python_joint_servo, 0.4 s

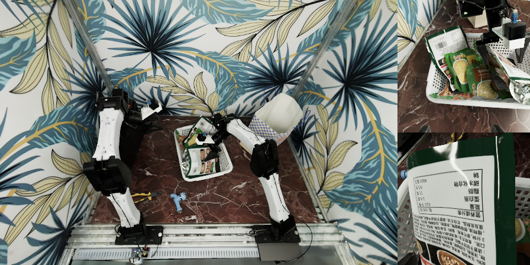R joints 27 137 126 -80 -51 -87, 351 26 138, -38 69 -61, 90 43 -8, 88. L joints 8 109 120 -85 53 74, 402 227 312, 27 -76 -59, -95 -31 -5, 53. Camera -103 64 880, 62 -2 -78, -1 -100 2
right.servo_j([0.474, 2.394, 2.194, -1.396, -0.898, -1.523])
right.gripper.move(0.088)
left.servo_j([0.141, 1.899, 2.097, -1.477, 0.923, 1.286])
left.gripper.move(0.053)

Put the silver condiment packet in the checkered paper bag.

right.servo_j([0.504, 2.335, 2.121, -1.263, -0.892, -1.453])
right.gripper.move(0.046)
left.gripper.move(0.052)
